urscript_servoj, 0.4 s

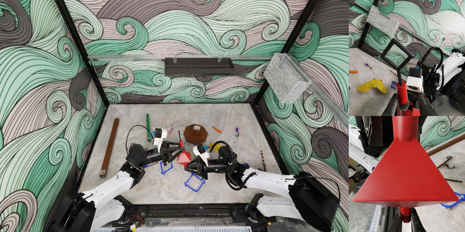R joints 43 73 23 36 -45 16, 160 10 172, 1 98 -17, 90 -9 -43, 12. L joints -31 62 22 50 44 -36, 208 41 272, 25 -96 12, -86 -17 48, 31. Camera -135 75 876, 65 -1 -76, -1 -100 1
servoj([0.7526, 1.2784, 0.3988, 0.6277, -0.7937, 0.2865]) # right
rq_move(221) # right
servoj([-0.5407, 1.0843, 0.3856, 0.8646, 0.7611, -0.6266]) # left
rq_move(171) # left

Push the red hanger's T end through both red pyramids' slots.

servoj([0.9238, 1.1133, 0.3978, 0.3554, -0.3511, 0.2937]) # right
rq_move(255) # right
servoj([-0.7070, 0.9095, 0.4872, 0.3488, 0.3372, -0.5277]) # left
rq_move(169) # left
